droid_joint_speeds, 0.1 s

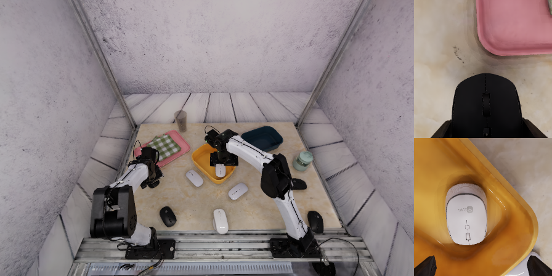R joints 41 132 120 -76 8 43, 368 -26 96, 14 -10 -99, -5 -99 9, 86. L joints 4 87 49 -37 -11 -32, 303 353 65, 27 20 -94, 59 -80 0, 61. Camera -124 63 885, 65 0 -76, -1 -100 -1

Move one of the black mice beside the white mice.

[-0.15, -0.49, -0.77, 0.31, 0.10, 0.44, 0.00, -0.55, -0.14, -0.10, -0.16, -0.12, -0.52, 0.35]
